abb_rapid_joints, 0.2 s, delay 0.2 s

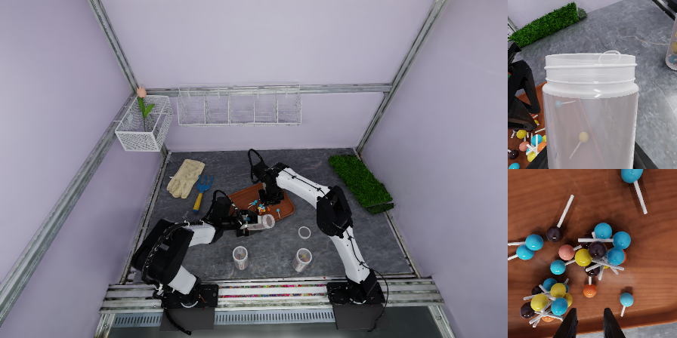R joints 40 133 116 -71 0 29, 353 -5 53, 3 3 -100, 18 -98 -3, 24. L joints -25 88 27 24 49 50, 246 48 82, 16 -90 -40, -95 -3 -31, 55. Camera -130 74 894, 64 -1 -77, -2 -100 0
T_ROB_R: MoveAbsJ [40.1,132.6,115.9,-70.5,0.0,29.3], vmax, fine, tool0;
T_ROB_R: g_MoveTo 24.2;
T_ROB_L: MoveAbsJ [-24.8,88.3,27.5,23.7,48.5,50.0], vmax, fine, tool0;
T_ROB_L: g_MoveTo 54.7;

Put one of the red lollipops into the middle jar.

T_ROB_R: MoveAbsJ [40.2,137.2,115.7,-69.5,-0.2,29.4], vmax, fine, tool0;
T_ROB_R: g_MoveTo 24.1;
T_ROB_L: g_MoveTo 40.3;
